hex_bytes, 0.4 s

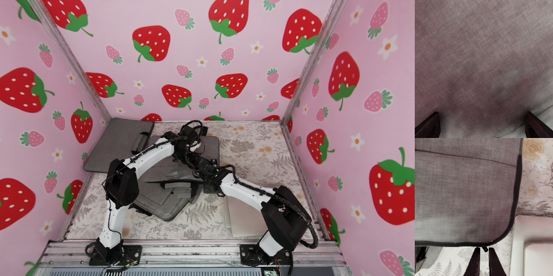R 15 811 362, -3 93 37, 100 2 4, 12. L -111 797 492, 14 97 20, 81 0 -58, 89. Camera 879, -2 78 63, 100 2 0

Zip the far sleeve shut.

7FB8058007F880A7F6E957FE8008027F08117FE05A
